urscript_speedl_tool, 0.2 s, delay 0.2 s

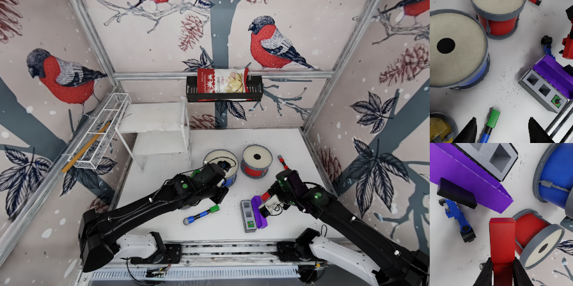R 246 727 332, -21 84 50, -62 -51 60, 21. L 23 665 326, 45 78 44, 75 -6 -66, 52. Camera 879, 0 76 65, 100 0 0

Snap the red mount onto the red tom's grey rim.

speedl(in_tool([0.130, 0.051, -0.029, -0.36, 0.02, -0.62]), a=5) # right
rq_move(255) # right
speedl(in_tool([0.068, 0.050, 0.062, -0.59, -0.34, -0.11]), a=5) # left
rq_move(115) # left
